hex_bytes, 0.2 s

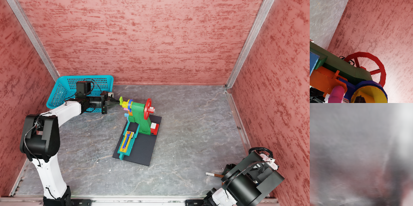R 335 867 237, -36 93 7, -19 0 -98, 56. L -167 686 555, 98 15 9, 10 -89 45, 0. Camera 882, 1 78 63, 100 -1 0

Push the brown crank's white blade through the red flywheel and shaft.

800800800800800800D897DA7F27EE7F580C7FFFFF
